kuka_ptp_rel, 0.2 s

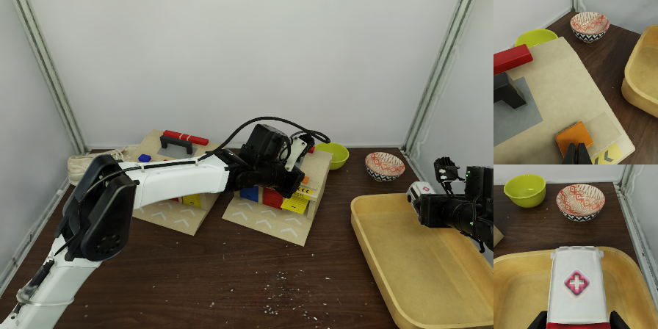R joints -3 62 29 -3 -2 -1, 331 -412 139, 81 -2 -58, -2 -100 1, 44. L joints -51 137 117 -12 3 3, 417 -124 148, 50 -68 -54, -81 -58 -1, 0. Camera -177 16 669, 78 -1 -63, -1 -100 0

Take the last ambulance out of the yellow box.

R: PTP_REL {A1 0.70, A2 -0.51, A3 1.11, A4 -1.56, A5 1.00, A6 0.43}
R: GRIP(0.0)
L: PTP_REL {A1 -0.07, A2 0.00, A3 0.33, A4 -0.58, A5 0.17, A6 0.16}
